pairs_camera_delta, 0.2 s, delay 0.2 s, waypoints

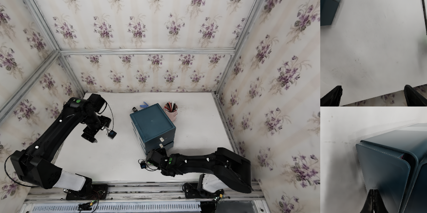R -11 281 837, -23 0 97, -25 -97 -6, 0. L -310 142 749, 1 61 80, -44 72 -54, 88. Camera 866, 0 -65 -76

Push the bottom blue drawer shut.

R: position x=-7 y=-6 z=+1 rotation rx=+0.6 ry=-1.0 rz=+1.5 | L: position x=+0 y=+0 z=+0 rotation rx=+0.0 ry=-0.2 rz=+0.1 grip=+1
